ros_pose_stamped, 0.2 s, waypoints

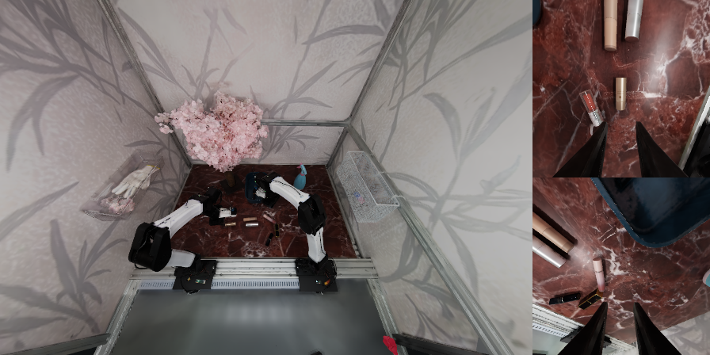R 309 -85 117, 5 -10 -99, 80 -59 10, 36. L 225 195 78, 4 -25 -97, -99 -14 0, 37. Camera -131 -36 899, 64 -2 -77, -1 -100 2
right_pose: {position: {x: 0.3085, y: -0.0852, z: 0.1173}, orientation: {x: 0.890, y: 0.452, z: -0.001, w: 0.056}}
right_gripper: {position: 0.0363}
left_pose: {position: {x: 0.2250, y: 0.1951, z: 0.0785}, orientation: {x: 0.748, y: -0.651, z: 0.099, w: 0.084}}
left_gripper: {position: 0.0374}

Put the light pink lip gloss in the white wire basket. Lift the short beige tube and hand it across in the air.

right_pose: {position: {x: 0.3005, y: -0.0728, z: 0.1001}, orientation: {x: 0.892, y: 0.446, z: -0.018, w: 0.064}}
right_gripper: {position: 0.0366}
left_gripper: {position: 0.0379}
